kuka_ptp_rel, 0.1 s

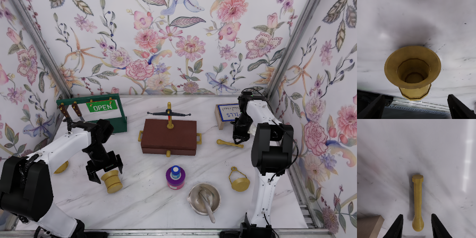R joints -4 121 99 -67 -2 98, 410 -327 60, 1 4 -100, -98 21 -1, 37. L joints -15 92 65 -73 11 -42, 219 215 85, -20 -14 -97, 47 -88 3, 83. Camera -144 -53 865, 64 0 -77, -1 -100 0

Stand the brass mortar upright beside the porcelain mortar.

R: GRIP(36.3)
L: PTP_REL {A1 0.05, A2 0.15, A3 0.21, A4 -0.25, A5 -0.01, A6 0.11}
L: GRIP(83.6)
